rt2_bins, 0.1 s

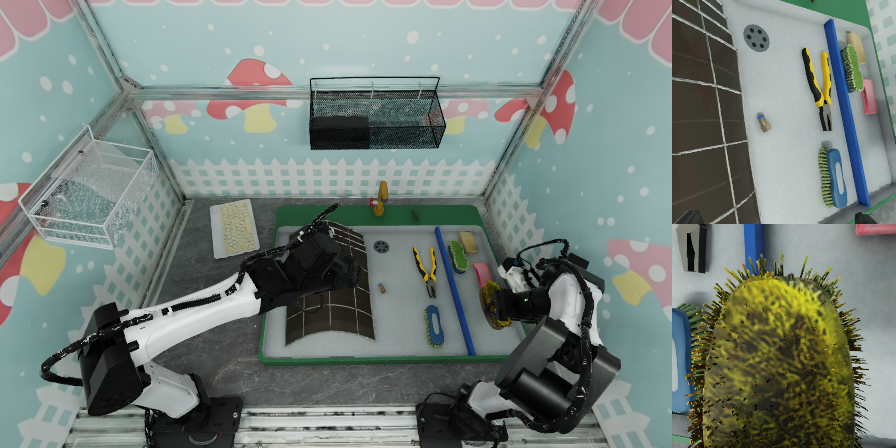R 227 -416 128, 25 23 -94, 3 -97 -23, 48. L 269 -29 229, 54 -53 -65, -16 -83 53, 72. Camera -126 -7 878, 64 0 -77, 2 -100 2

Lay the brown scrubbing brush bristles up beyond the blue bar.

0 127 122 124 120 127 129 152 127 131 128 138 127 128 58
